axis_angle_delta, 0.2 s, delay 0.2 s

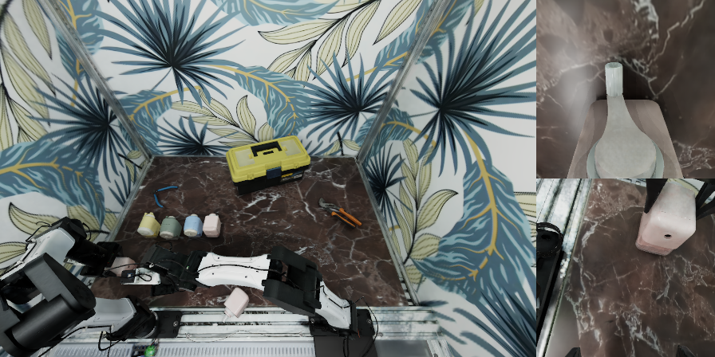R 115 275 110, 6 72 -69, 97 12 20, 59. L 162 446 62, 0 -8 -100, 100 -5 1, 53. Camera -42 -63 801, 62 -2 -78, -1 -100 1

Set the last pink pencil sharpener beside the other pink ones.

right position: -2.9 -7.1 -2.5; rotation: -0.87 -0.26 0.41 20.8; gripper: 6.0
left position: 0.7 -1.3 4.3; rotation: -0.62 0.35 -0.70 4.9; gripper: 1.3
